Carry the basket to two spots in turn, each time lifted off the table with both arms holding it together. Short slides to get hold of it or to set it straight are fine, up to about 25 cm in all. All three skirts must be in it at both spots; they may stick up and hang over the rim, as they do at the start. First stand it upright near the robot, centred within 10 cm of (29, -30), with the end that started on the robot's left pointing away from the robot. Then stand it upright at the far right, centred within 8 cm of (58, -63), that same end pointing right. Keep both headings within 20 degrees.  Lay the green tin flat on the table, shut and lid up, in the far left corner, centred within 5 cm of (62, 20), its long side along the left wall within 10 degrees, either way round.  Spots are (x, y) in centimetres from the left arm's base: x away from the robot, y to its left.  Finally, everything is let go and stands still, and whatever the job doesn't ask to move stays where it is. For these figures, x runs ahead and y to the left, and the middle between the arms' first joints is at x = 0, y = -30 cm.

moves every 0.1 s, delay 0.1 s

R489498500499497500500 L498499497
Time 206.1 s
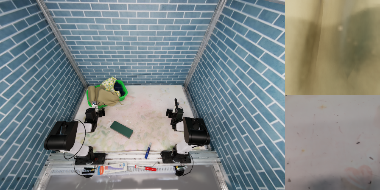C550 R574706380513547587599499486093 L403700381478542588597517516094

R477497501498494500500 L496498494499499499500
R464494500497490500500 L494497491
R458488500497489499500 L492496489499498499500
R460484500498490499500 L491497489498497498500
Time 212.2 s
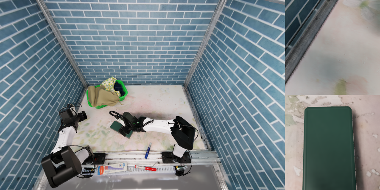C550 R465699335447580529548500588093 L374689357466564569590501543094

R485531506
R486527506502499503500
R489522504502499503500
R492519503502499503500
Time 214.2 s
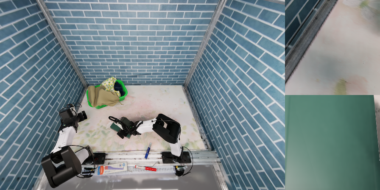C550 R459716338445578530547500588093 L374689357467564569590501543094

hold
hold
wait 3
R501500500500501500460
R501500501500501500460
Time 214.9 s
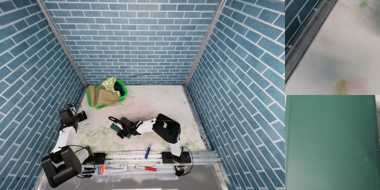C550 R459716338445578530547500588071 L374689357467564569590501543094

R501500500500500500460
R501500500500500500460
R500500500500500500460
R501500500500500500460
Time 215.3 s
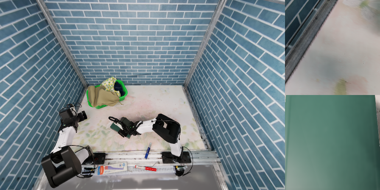C550 R459716338445578530547500588067 L374689357467564569590501543094

R500493501
R499485501500501500490
R488478503500504500490
R478472506500506500490
R464473509500510501490
R455479514501513502490
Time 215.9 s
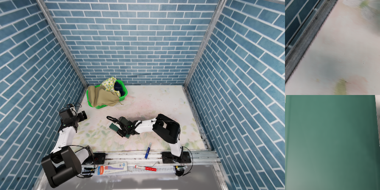C550 R454712337446579530549500587067 L374689357467564569590501543094

R460488515501514501490
R463492516501516500490
R465490517502516500490
R464486518502516502490
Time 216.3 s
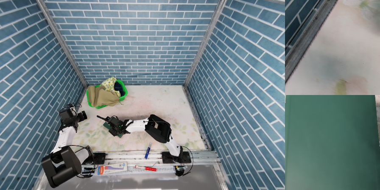C550 R441713340451580535558500582067 L374689357467564569590501543094

R475484515503512503490
R482489513502511502490
R485493512502510501490
R482495513503509502490
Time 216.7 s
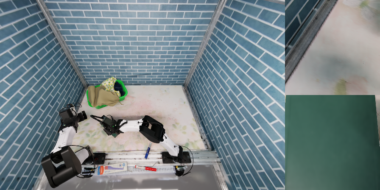C550 R434714342455580539565500576067 L374689357467564569590501543094

R483494511503508502490
R487491509503506503490
R492493508503505502490
R496495507503504502490
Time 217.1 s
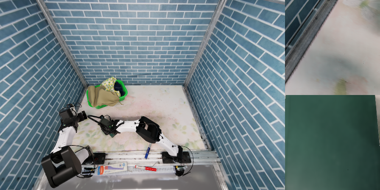C550 R430715343456580541568500574067 L374689357467564569590501543094

R496498507503504502490
R496501507502504502490
R497503507502503501490
R498503506502503501490
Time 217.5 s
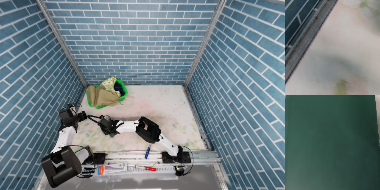C550 R429716343455579542568500573067 L374689357467564569590501543094

R499502505
R500502504
R501502504
R501502504
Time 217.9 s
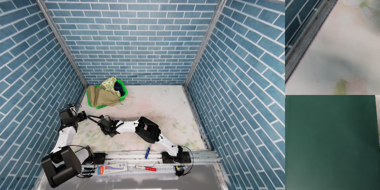C550 R429716344455578543569500572067 L374689357467564569590501543094

R501502504
R501502504
R500502503
R500501503
R500501503
R500502502
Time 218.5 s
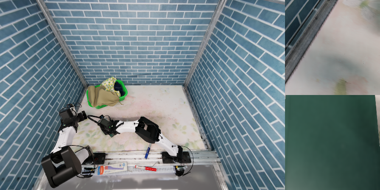C550 R429716344455578544570500572067 L374689357466564569590501543094

R500501502
R500501502500500499521
R500501502500500499521
R501501501500500499519
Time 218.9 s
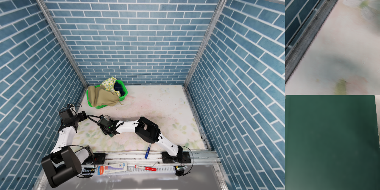C550 R429718345457578544571499571087 L374689357466564569590501543094

R500495500
R501494500
R500495499
R502484497 L502500501501499498500
R505474494 L503500503502497497500
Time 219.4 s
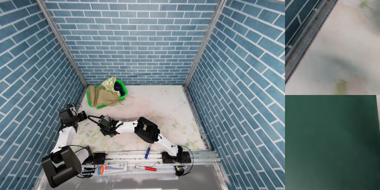C550 R429718345457578545571499571087 L374689357466564569590501543094

R510460493501497500500 L505500504503496496500
R513447492502495501500 L507501506504494496500
R511441492503494503500 L507501505503494496500
R514449497506488503496 L508503506504492494500
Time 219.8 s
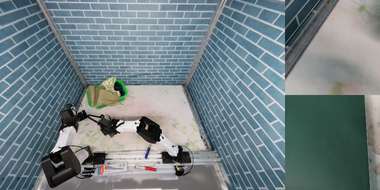C550 R432708344457579544569497572087 L376688359466562570589496546094

R517463502509483502500 L508505505505489493500
R519477505511478501494 L509505507506487491495
R516478510513476502500 L509505507506486490495
R512472511516475505495 L508506505506485490492
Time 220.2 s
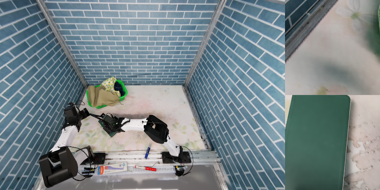C550 R440705345454578543556489582080 L379688363465561571584487552090

R508466508518474507500 L508505505506484490494
R507462505519473508495 L507503505507484490492
R507462505520474509500 L507503505507483490495
R508464506521474508495 L506501506508483490492
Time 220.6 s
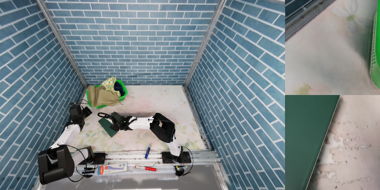C550 R448701348445572542537476590075 L383689365462561570576476561080

R509467507521475508500 L507499507509484491494
R504470516520474506495 L506497508509484491491
R500472525519473505500 L507496508509483491494
R497475534518472504495 L506496509509484491490
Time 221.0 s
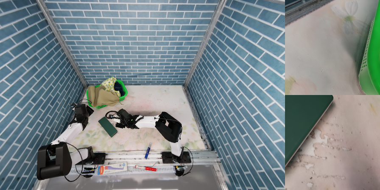C550 R453698354436565541519462590069 L387690368460559569565465568069

R496479536516472503500 L506498508508484492493
R491483527513475503500 L503499505506486494500
R493490524511476502500 L504499505506487494493
R499495524511475501500 L504499505506487494493
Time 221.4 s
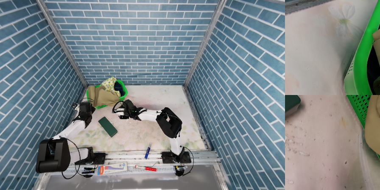C550 R455694370429560536500449586066 L390689372456558568553455572057

R500496522509477502500 L504500504505489495500
R506496525510478502493 L505501504505489495495
R509496525510478503493 L505501503505489496495
R507495520510478503500 L505501503504490496500
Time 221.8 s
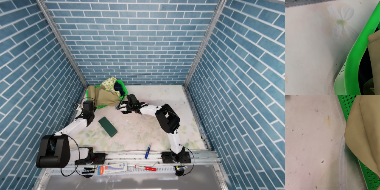C550 R459694382424557530487440579059 L393690374454557568544448574051

R510494520511479504500 L504501503504491497495
R511495517510479504500 L503500502504491497495
R510495515510480505500 L503501501503492498500
R505496506506485504500 L502501500502494499500
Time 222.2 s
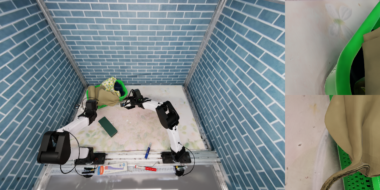C550 R465694392419553526478432570059 L394690376452557567537444574047

R504496501505486504495 L501501499502494499500
R503495500504487504495 L501501499501495500500
R503495502504488505500 L502501499501495500500
R504496503504490504500 L502501499501496500500
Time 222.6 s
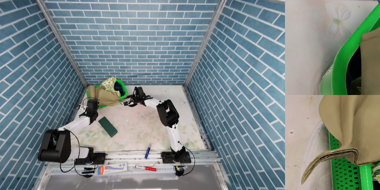C550 R466693394416550522474428565055 L395690376451556567534441573047

R505498502502491504500 L501502498500496500500
R503497500502492504500 L500502498500496501495
R502497499502492504500 L501502498500496501495
R502497499502492504500 L501502498500497501500
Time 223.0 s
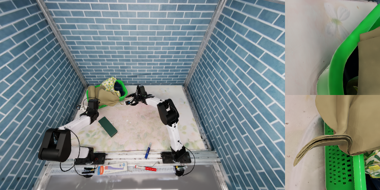C550 R469693397415549521473426561055 L396690377451555567532440573042

R503497500502492504500 L501502498500497501500
R501497499501493504500 L501502498499497501500
R500497496500494503500 L500502497499497501500
R498498494499495503500 L500502497498498501500
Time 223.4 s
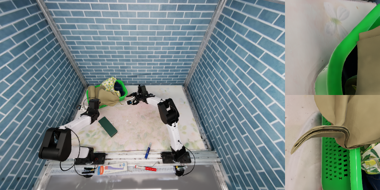C550 R470693399414547521472424558055 L396690377451555567530438573042

R497498493498495503500 L499502496498498502500
R497497494498495503500 L499503496498498502500
R497498494498495503500 L499503496497498502500
R498499495499496502500 L499504496497499501500
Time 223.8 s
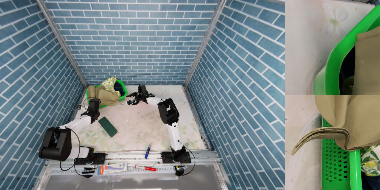C550 R469692398413546518471424558055 L396689377449554567530438573042

R499500496 L499503497
L500502498
hold
hold
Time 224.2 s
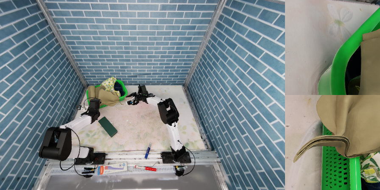C550 R469692397412545516471424558055 L396690376448556565530440574042

hold
hold
L497503506
L494507513
L490512520
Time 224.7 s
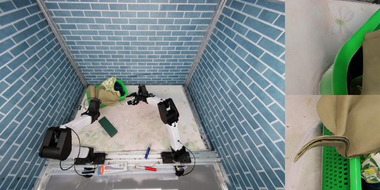C550 R469692397412545516471424558055 L395693378448557564530442576042

L488511524
L489507523503502500500
L492504522504503499500
L493502519504504499500
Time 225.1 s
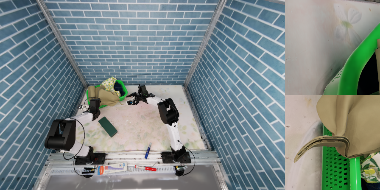C550 R469692397412545516471424558055 L392697382447557563529443577042

L494502517504503499500
L495501515503503500500
L497500513503503500500
L496500512503503499500
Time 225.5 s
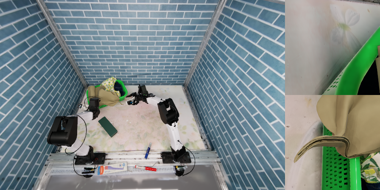C550 R469692397412545516471424558055 L390699385447556564529442576042

L495501511503503499500
L495502511502503499500
L496501510502503500500
L498499509502503500500
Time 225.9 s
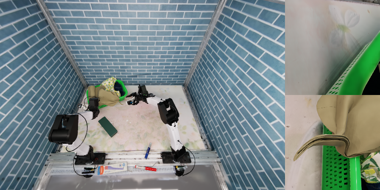C550 R469692397412545516471424558055 L389700387448557564530442576042

L499498507502503500500
L499497507503502499500
L499497507503502499500
L500497506503502499500
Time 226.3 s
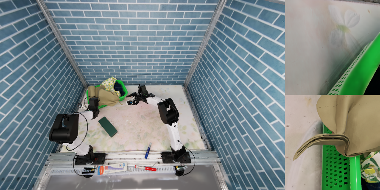C550 R469692397412545516471424558055 L389700387448556564530442576042

L500497506502502499500
L500497505
L500497504
L501498503
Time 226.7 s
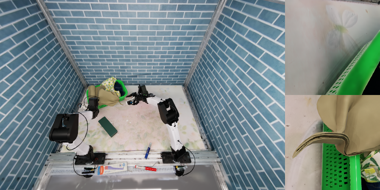C550 R469692397412545516471424558055 L388700388449556565530441575042

L501498502
L501499501
hold
hold
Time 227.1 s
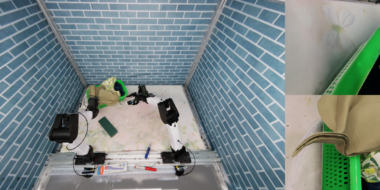C550 R469692397412545516471424558055 L388699388449556566531440574042

hold
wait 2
L500500500500500500460
L500500500500500500460
L500500500500500500480
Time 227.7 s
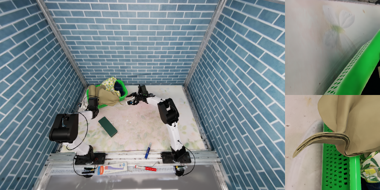C550 R469692397412545516471424558055 L388700389450556566529439574019

L500499499499501502482
L499499499499501502482
L499499499499501502482
L496496501499503502490
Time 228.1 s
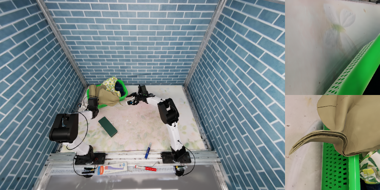C550 R469692397412545516471424558055 L388700389450556566529439574019

L494494504499505502490
L490494508499509502490
L486494511500512502490
L482494516501515503490
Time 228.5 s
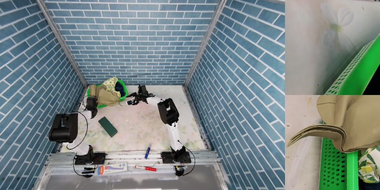C550 R469692397412545516471424558055 L386700390455557568533440573019

L481494520501518503490
L482494524502519502490
L486495523502518502490
L491495521502517502490
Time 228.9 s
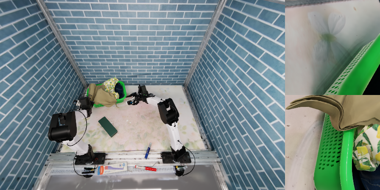C550 R469692397412545516471424558055 L378700395466557574544440567019

L495495518502515502490
L498495516502514502490
L499495515502512502490
L499495514502511502490
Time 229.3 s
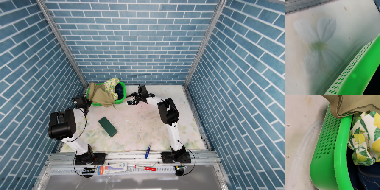C550 R469692397412545516471424558055 L376700399472557577549440563019

L499495513502511502490
L499495513502511502490
L499495511502510501490
L500495509502508501490
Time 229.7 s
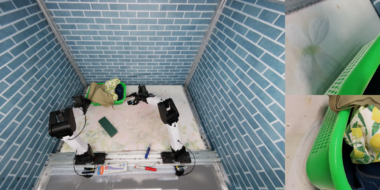C550 R469692397412545516471424558055 L375700401478557579554440559019

L501495506502506501490
L501495505502504502490
L501495505502504502490
L501495505502504502490
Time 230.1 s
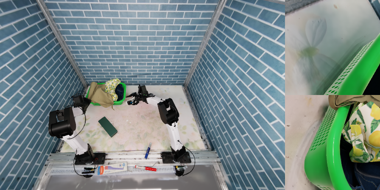C550 R469692397412545516471424558055 L375700402479557579554440558019

L501495504502503502490
L501495504502502502490
L501495503
L501495503
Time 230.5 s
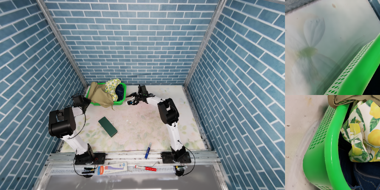C550 R469692397412545516471424558055 L375700402480557580556440557019

L501495503
L500496503
L499496502
L499496502
L499497501
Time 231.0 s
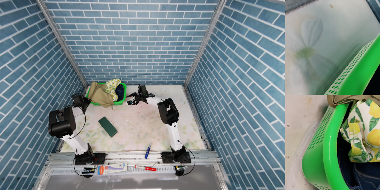C550 R469692397412545516471424558055 L375699402481557580556440556019

L499498501
L498498500
L498498500
L499499500
R498498492502498501500
R496497484504496501500 L500500500
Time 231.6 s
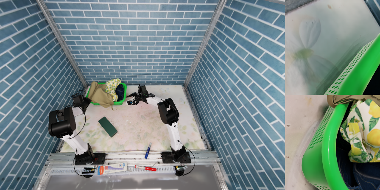C550 R469693397412546516471424558055 L376699402481556580557440556019

R485500488505496501500
R474494498506497502500
R463490505507497503500
R463497509506499503500
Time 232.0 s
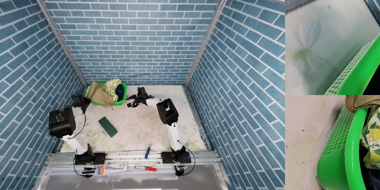C550 R465696394412546513468424556055 L376699403481556581557440556019

R470502509504500502500
R477503508
R480498508503501502500
R481493507503501503500
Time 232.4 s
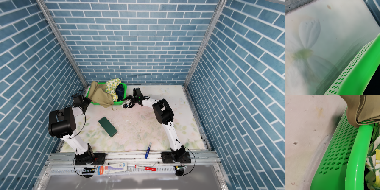C550 R458701395412547513467423556055 L376699403481556581557440556019

R483492505503501502500
R485492505502501502500
R486493505502501502500
R486494505502501502500
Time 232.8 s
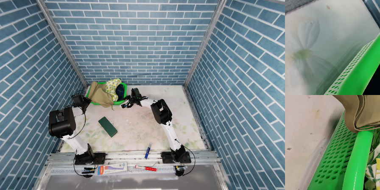C550 R455701396412546513468423555055 L376699403481556581557439555019

R486495504502501502500
R487495503502500502500
R489492503503500502500
R491491503503500502500
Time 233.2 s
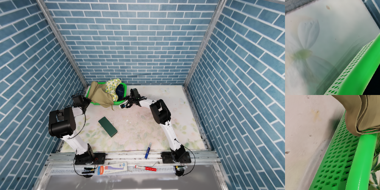C550 R453703396413547513468423556055 L376699403481555581557439555019

R492490503503500502500
R493490503503500503500
R493490503503500503500
R494492502502500502500
